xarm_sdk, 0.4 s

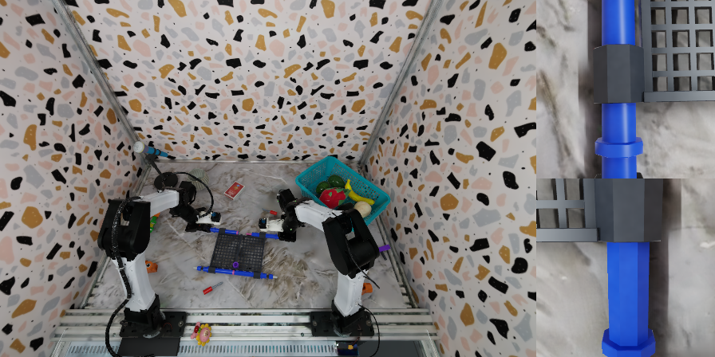R 305 -122 21, 2 24 -97, 99 -11 0, 16. L 341 185 18, -7 -47 -88, -99 13 1, 16. Camera -114 -55 889, 64 -1 -76, 0 -100 1
right.set_servo_cartesian([304.9, -122.4, 20.8, -179.8, -13.8, 83.5])
right.set_gripper_position(127)
left.set_servo_cartesian([341.0, 185.2, 17.9, 179.2, -28.4, -96.8])
left.set_gripper_position(127)

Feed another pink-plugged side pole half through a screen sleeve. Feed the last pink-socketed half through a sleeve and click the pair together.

right.set_servo_cartesian([308.4, -110.0, 23.2, -180.6, -15.3, 83.7])
right.set_gripper_position(0)
left.set_servo_cartesian([342.9, 176.0, 19.0, 179.9, -29.3, -96.8])
left.set_gripper_position(0)
